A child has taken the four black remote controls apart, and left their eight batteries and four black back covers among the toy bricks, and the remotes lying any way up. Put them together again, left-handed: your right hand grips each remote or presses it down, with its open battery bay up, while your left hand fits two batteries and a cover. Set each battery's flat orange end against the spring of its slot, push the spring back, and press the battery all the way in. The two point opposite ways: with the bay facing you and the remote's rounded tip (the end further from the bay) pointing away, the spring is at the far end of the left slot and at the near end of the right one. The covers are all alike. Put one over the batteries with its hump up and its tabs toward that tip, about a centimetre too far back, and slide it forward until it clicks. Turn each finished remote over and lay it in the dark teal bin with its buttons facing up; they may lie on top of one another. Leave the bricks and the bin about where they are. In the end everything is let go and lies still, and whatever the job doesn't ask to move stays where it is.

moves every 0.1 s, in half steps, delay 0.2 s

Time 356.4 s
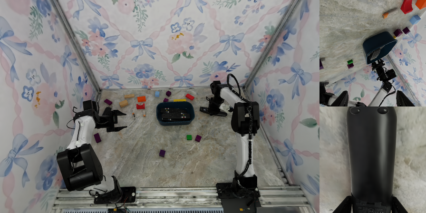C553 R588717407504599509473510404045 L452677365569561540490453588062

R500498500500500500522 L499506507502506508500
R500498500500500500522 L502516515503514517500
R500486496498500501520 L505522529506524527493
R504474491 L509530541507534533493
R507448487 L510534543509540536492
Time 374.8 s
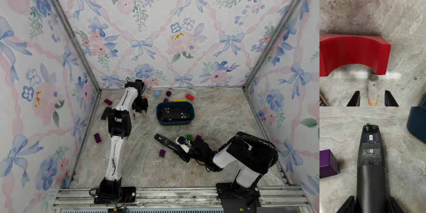C553 R523716341427550547554499584039 L471715407514599503598485515032

L500506500
hold
hold
L501502502500500500468
L500502500500500500468
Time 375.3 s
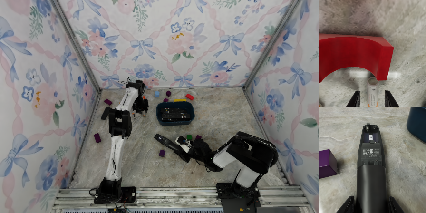C553 R523716341427550548554499584039 L471716406514599502598486516032

L498502501500500500488
L500502500500500500489
L500502500500500500489
L500488496
L498474492
L496460484504494503490
L494446476507488505490
L491432464514480508490
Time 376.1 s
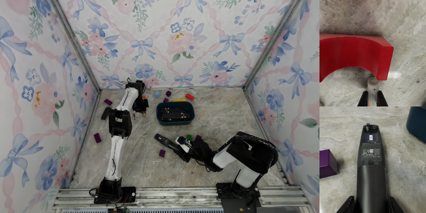C553 R523716341428550548554499584039 L471716406514599502598486516012

L491420464524472510490
L493408463534464511490
L492402465543458511490
L493408463544454510490
L494416460543452511490
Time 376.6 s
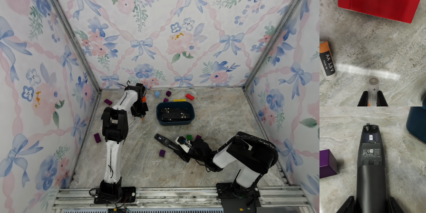C553 R523716341428550548554499584039 L470710393507600504596492528012

L495434478536460507490
L496442472534460508490
L495446462536456507490
L492452461529462507490
L507448459533460507490
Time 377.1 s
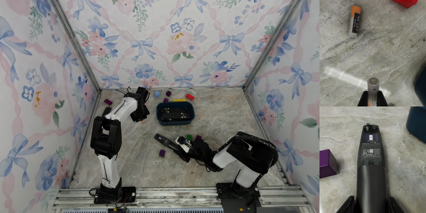C553 R523716341428550548554499584039 L470700382497598521587493548012

L517452461538456506490
L512466464531462506490
L528472468530462504490
L538478479531460503490
L537486477530460504490
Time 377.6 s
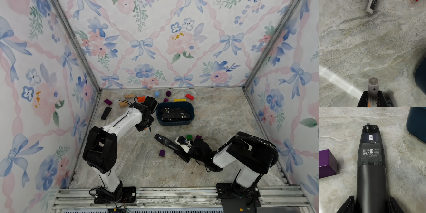C553 R523716341428550548554499584039 L475696370487594531577490563012

L549494473525466500490
L548504475521468497490
L551514476517472497490
L529514486512478500490
L527518492509484500490
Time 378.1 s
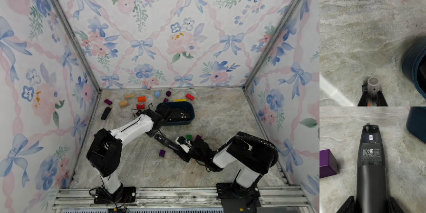C553 R523716341428550548554499584039 L488696363482590540566482573012

L523514496508488498490
L517508502508490498490
L515508503508494498490
L508506507509496500490
L502508508509496500490
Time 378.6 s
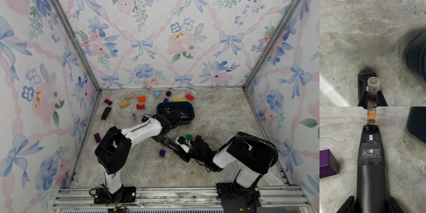C553 R523716341428550548554499584039 L495702360480590539561481577012

L497512506505498502490
L493516504504498503490
L490516503
L490518503
L490518503505498504490
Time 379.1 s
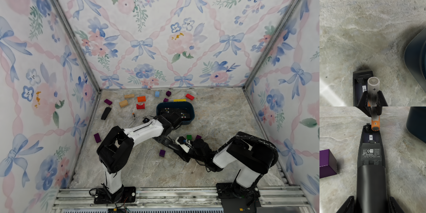C553 R523716341428550548554499584039 L496705360481590540560478577012

L493518504
L495518503504500503490
L497516502503500501490
L496512500
L494506501
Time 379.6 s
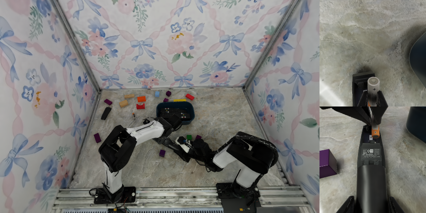C553 R523716341428550548554499584039 L497708360481590540559478578012

L494504501
L494504501
L496502500
L494502501
L494502501
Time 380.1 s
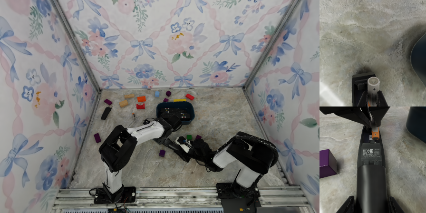C553 R523716341428550548555499584039 L497709360481590540559478578012

L496500500
L496500500
L496500500
L496500500
hold
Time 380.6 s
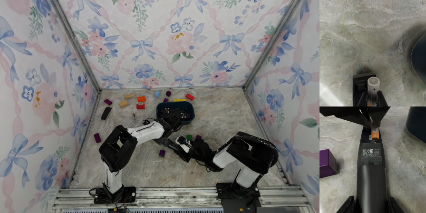C553 R523716341428550548555499584039 L497709360481589541560478577012

hold
L509508488490502490490
L521516479480504481490
L529516475478504478490
L536514471477506476490
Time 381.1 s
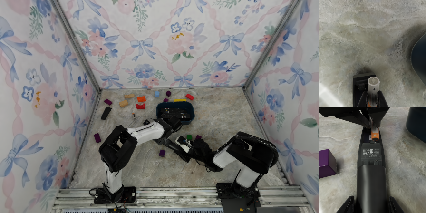C553 R523716341428550548555499584039 L497709360481589541559477577012

L545516466475508471490
L550516463469508465490
L553518459463510454490
L551518460460512449490
L541518466464510456490
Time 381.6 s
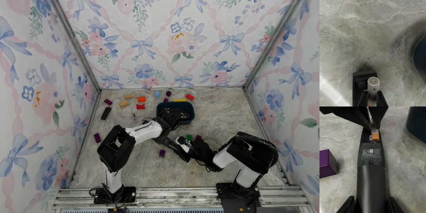C553 R523716341428550548555499584039 L498710359490593535556477580012

L529516475471508464490
L524514477478508473490
L516512480481508478490
L514512483483508482490
L510512485484506484490
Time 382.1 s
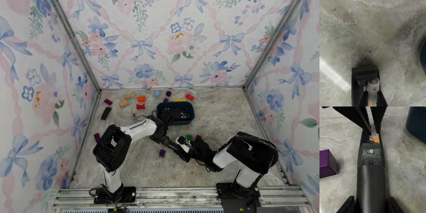C553 R523716341428550548555499584039 L499711359505597526552476582012

L510512485485506485490
L511512483487506489490
L511510483489506492490
L511510483490506494490
L511510483490506494490
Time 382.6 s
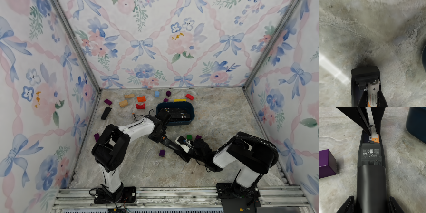C553 R523716341428550548555499584039 L499712359510597522551476582012

L511510483490506494490
L509510483490506494490
L508508486493504495490
L509508488494504497490
L508508486494504497490
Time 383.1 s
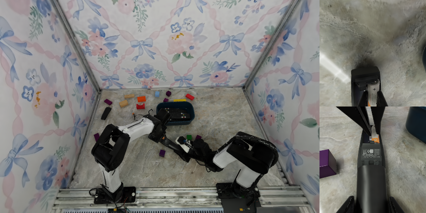C553 R523716341428550548555499584039 L499712359512597521551476582012

L509508488494504497490
L508508486494504497490
L508508486494504497490
L509508488494504497490
L509508488494504497490
L509508488494504497490
L509508488494504497490
L502502495497502499514
L494498501501498502510
L494484497499500503510
L496464497
L499462498494500506500
L501460502489498509500
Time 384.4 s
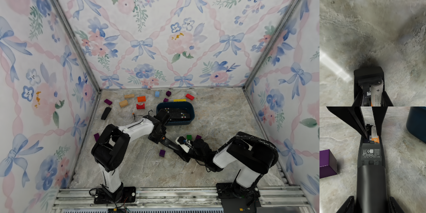C553 R523716341427550547554499584039 L498713358512597519552477582022

R502500503 L503460505484498509500
R502500503 L504474503479498512500
R502500503 L499482498477498515500
L501482497477500515500
L498484497483498511486
